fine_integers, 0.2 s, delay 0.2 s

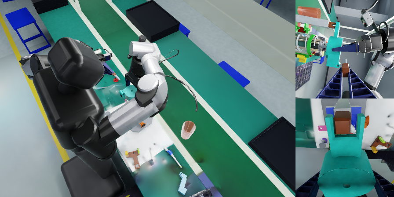R 287 16 333, -25 -2 -97, 7 -100 0, 82. L 253 172 370, 41 -91 -7, 19 1 98, 12. Camera 26 -536 1228, 29 45 -84, 83 -55 0
28719,1573,33319,31054,1159,-3999,8190,25293,17153,36981,15745,4903,1873,1177

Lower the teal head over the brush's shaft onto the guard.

28734,1575,32419,31018,1193,-3992,6608,25291,17152,36981,15731,4913,1861,0
